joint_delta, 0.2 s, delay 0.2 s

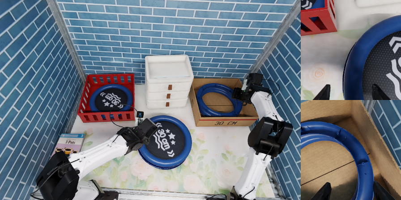R joints -13 131 119 -42 5 4, 567 -457 145, 55 -20 -81, -34 -94 1, 57. L joints -42 81 54 -35 -24 -37, 289 127 135, 59 1 -81, 0 -100 -1, 55. Camera -76 72 885, 62 1 -79, 5 -100 3

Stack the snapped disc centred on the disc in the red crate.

R500500500500500500501 L517486434608547504501
